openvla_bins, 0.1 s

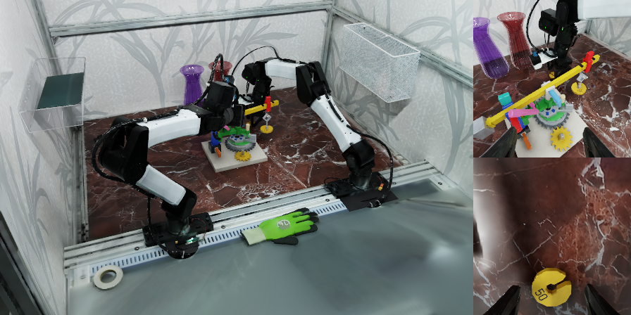R 61 -155 1613, -25 81 53, -27 -58 77, 60. L -18 -150 1245, 21 -24 95, 97 13 -18, 63. Camera 861, 0 -80 -60

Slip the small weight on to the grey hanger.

128 128 128 128 128 128 165 128 128 128 128 128 128 171
